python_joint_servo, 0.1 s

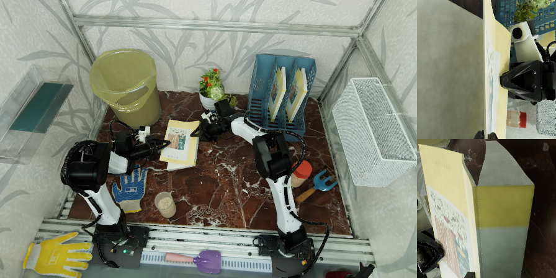R joints 28 136 103 -25 -51 43, 416 67 75, -8 85 -53, -2 -53 -85, 24. L joints 4 104 29 49 56 -65, 364 179 88, 53 -82 -24, 7 -24 97, 2. Camera -143 -29 938, 54 3 -84, 6 -100 0
right.servo_j([0.496, 2.366, 1.799, -0.444, -0.896, 0.746])
right.gripper.move(0.024)
left.servo_j([0.067, 1.820, 0.514, 0.861, 0.976, -1.129])
left.gripper.move(0.002)

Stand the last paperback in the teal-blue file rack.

right.servo_j([0.491, 2.384, 1.797, -0.408, -0.896, 0.753])
right.gripper.move(0.000)
left.servo_j([0.051, 1.872, 0.554, 0.790, 0.974, -1.107])
left.gripper.move(0.000)
